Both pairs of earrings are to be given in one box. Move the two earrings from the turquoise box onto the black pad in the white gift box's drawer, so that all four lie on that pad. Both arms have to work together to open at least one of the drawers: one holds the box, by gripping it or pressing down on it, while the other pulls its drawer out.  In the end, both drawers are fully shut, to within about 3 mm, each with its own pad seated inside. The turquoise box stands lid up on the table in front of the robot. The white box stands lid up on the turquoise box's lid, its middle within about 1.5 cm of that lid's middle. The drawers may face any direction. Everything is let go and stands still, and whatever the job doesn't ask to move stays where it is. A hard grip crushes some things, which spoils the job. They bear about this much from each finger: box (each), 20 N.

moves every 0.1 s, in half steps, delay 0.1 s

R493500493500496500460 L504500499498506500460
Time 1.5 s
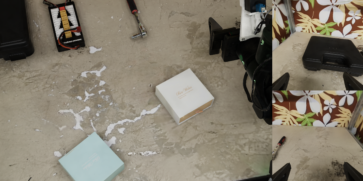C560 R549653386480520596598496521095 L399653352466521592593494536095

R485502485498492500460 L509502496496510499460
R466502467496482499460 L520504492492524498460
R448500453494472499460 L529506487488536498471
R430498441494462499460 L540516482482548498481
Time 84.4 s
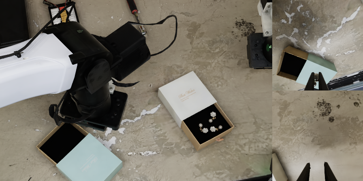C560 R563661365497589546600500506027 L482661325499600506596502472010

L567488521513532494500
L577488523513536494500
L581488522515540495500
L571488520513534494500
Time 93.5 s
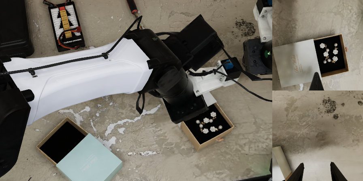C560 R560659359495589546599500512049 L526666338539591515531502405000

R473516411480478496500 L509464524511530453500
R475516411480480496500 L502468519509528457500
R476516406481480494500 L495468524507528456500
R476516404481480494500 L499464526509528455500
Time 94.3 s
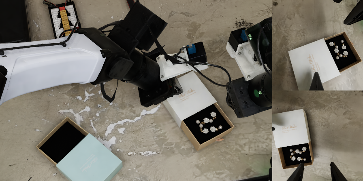C560 R548659337485593535592501538049 L521666346567574507513498401000

R498520426484496491500 L491470513505528456500
R498522428486498489500 L490480510505532456500
R497528432486496489500 L491500502502530462500
R503532444488500489500 L492524500500524469500
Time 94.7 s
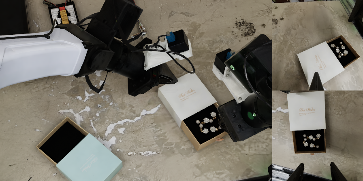C560 R543660325483594528587502549049 L518662351579561502504498400000

R511534464492508490500 L498536489498518479500
R513536476495508493500 L502530482499516485500
R513532486497508493500 L503526484500512490500
R511526496499508496500 L502526488500510490500
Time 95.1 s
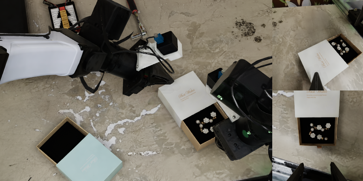C560 R543664319485596523587501550049 L517666352584555498499498400000

R506516501 L500532488500508492500
R504512503 L497536485497508493500
R506508501 L496534487497508495500
R506508501 L498530489497508493500
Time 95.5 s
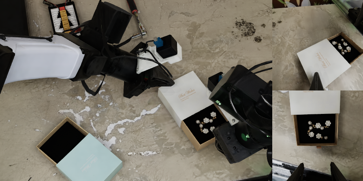C560 R543666319486596523587501549049 L517668352584554497498498400000

R508508500 L498528489497508493500
R508508500 L496528487497506493500
R506506499 L496528487499506494500
L494524487497506495500
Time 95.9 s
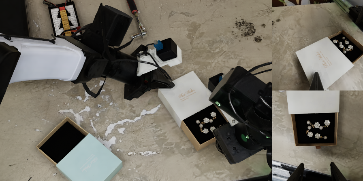C560 R543667319487596523588501548049 L518671352584553497498499400000

L496522489497506495500
L496520489497506495500
L496520489497506495500
L494520487496506497500
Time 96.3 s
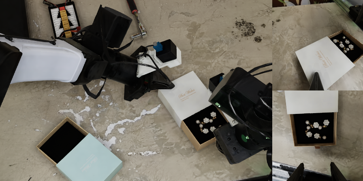C560 R544667319487596524588500547049 L518671352585553497497499400000

L494520487496506497500
L494520489495506497500
L492518488494504499500
L494518489493502503500
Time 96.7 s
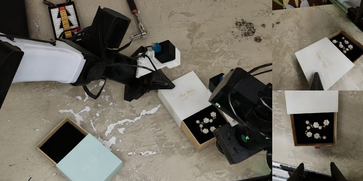C560 R544667319487596524588500547049 L518671352586550496495500400000

L494518489495500505500
L494518491493500507500
L494518491493500507500
L496514491495500505500
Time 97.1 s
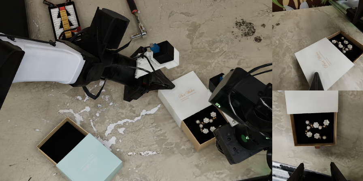C560 R544667319487596524588500547049 L518671352587549496494501400000

L495514493495500505500
L495514493495498505500
L493514495495498505500
L493514495493498505500
L493514495495498505500
L495514493495498505500
L495512493495498505500
L493512495495498505500
L493512496495498505500
L493512496495498505500
L495512495495498505500
L495512495495500505500
L495512495495500505500
L495512495495498505500
R495498503505498503500 L495498493495498505500
R491498506511496506500 L495484495495498505500
R491498506511496506500 L495472495495498505500
R492496509509500506500 L495462497495498505500
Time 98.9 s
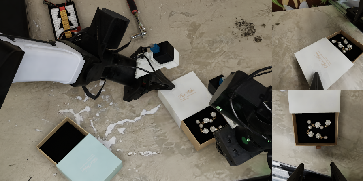C560 R543668318486596525587500550049 L518671351587550495494500400000

R492496511507502504500 L496454499
R492496511507502504500 L499448504
R492496509505502503500 L504444509505498497500
R494496509505502503500 L501444515509498494500
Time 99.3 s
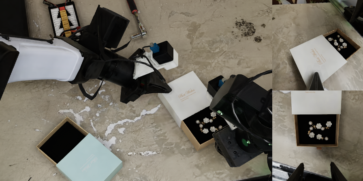C560 R543667319484595527586500551049 L516671349584553492495494400000

R495498507 L500442520512496492500
R497498505 L495442524514496491500
L495440526514496491500
L497440528516496489500
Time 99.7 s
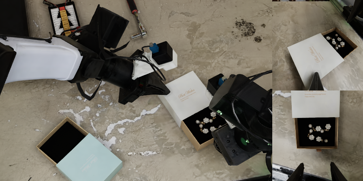C560 R542667320484594529587500550049 L515671348583554491495491401000

L500440529516496489500
L504440529518496489500
L506440532518496489500
L508440532521496488500
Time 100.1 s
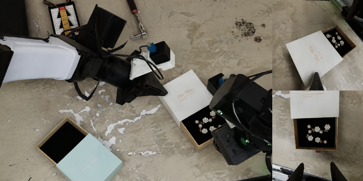C560 R542667320483594530587500550049 L514671348583555490495489401000

L508440532521496488500
L510442533521498488500
L513442529521500486500
L518444524519502485500
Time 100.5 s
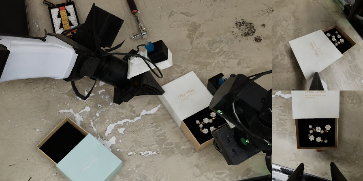C560 R542667320483594530587500550049 L512671348582556492497489401000

L520452520517502487500
L517466516513502488500
L514480511508502491500
L507490504503502495500
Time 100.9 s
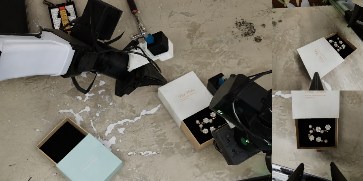C560 R542667320483594530587500550049 L513665351585553496497496400000

L506494499
L503498496
L503500495
L501502494
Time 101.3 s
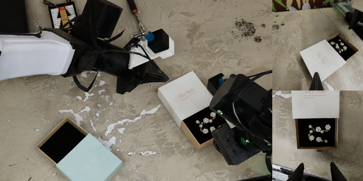C560 R542667320483594530587500550049 L514664352586552497497498400000

L501502494
L501502496
hold
hold
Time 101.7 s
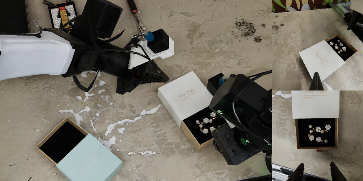C560 R542667320483594530587500550049 L514664352586551496497498400000

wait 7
L500512498
L503520496
L505532497
L505540497
L503550495
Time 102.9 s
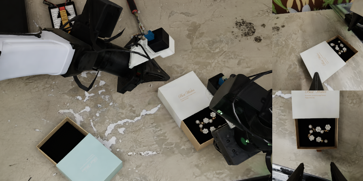C560 R542667320483594530587500550049 L515663352587550497497499400000

L502554490495500505500
L498556489495500505500
L496554489495500505500
L496554491495498505500
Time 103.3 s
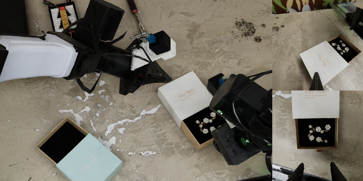C560 R542667320483594530587500550049 L516666353587549497497500400000

L494554491495498505500
L494552491495500505500
L496546491495500505500
L496542491497500505500
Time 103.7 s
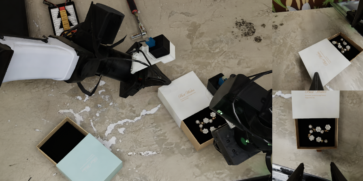C560 R542667320483594530587500550049 L516668352587549497497500400000

L496538491497500505500
L494536491497500505500
L494536491497500505500
L494536491495500507500
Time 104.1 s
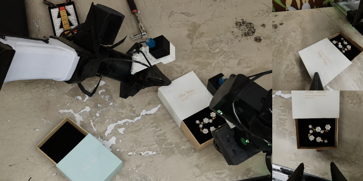C560 R542667320483594530587500550049 L516669352587549497497500400000

L496534491495500505500
L495524495
L495516495
L497516495
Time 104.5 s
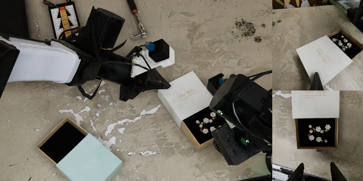C560 R542667320483594530587500550049 L516671352587550496497499400000

L495516495
L495514495497498505500
L497514495
L495514495497498505500
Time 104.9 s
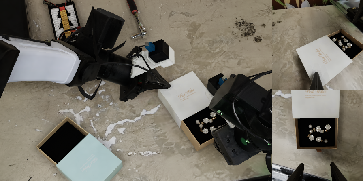C560 R542667320483594529587500550049 L516671352587549497496499400000

L495514497497498505500
L496514497497498505500
L496512497
L496510497
L496510497
L496510497
L496510497
L496510497
L496510497
L498508498
L496508497
L496508497
L498508498
R498512500 L496508497
R498524502 L496508497
R495544503 L498508498
R488556508 L498508498
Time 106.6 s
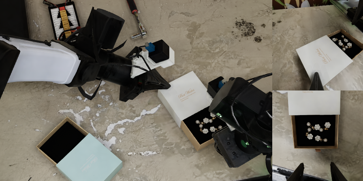C560 R543670319485595529587499550049 L516671352587549497496500400000

R484544511503500507500 L496508497
R479528514504500509500 L496508497
R473504521510500512500 L496508497
R473498523514500513500 L498508498
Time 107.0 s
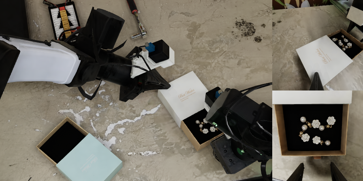C560 R543678319486595528587498550049 L516671352587549497496500400000

R477496524514500511500 L496508497
R480494527515502509500 L496508497
R477492536516502509500 L496508497
R473492546516502509500 L498508498
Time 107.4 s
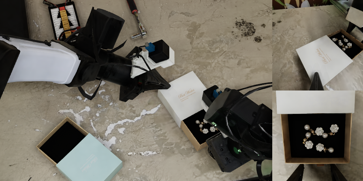C560 R541678321481593532586500550049 L516671352587549497496500400000

R471494553517500507500 L498508498
R466494558517500507500 L496508497
R462492560516498509500 L496508497
R459490555518498512500 L496508497
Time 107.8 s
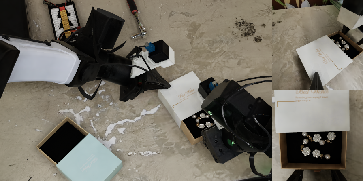C560 R539679327481592536587499549049 L516671352587549497496500400000

R462486549516496513500 L496508497
R463484544516496513500 L498508498
R468486538512498511500 L498508498
R469488533510498510500 L496508497
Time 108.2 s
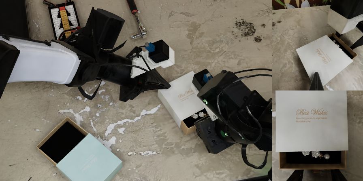C560 R536679332479590539587498549049 L516671352587549497496500400000

R474486527508500510500 L496508497
R474484527508500510500 L498508498
R474484529508500510500 L498508498
R474484529507500507500 L498508498
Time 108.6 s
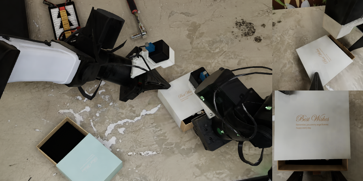C560 R535680334479589540587498550049 L516671352587549497496500400000

R474482529507500507500 L496508497
R473478525508498510500 L496508497
R475478522508500510500 L496508497
R478480518506500509500 L496508497
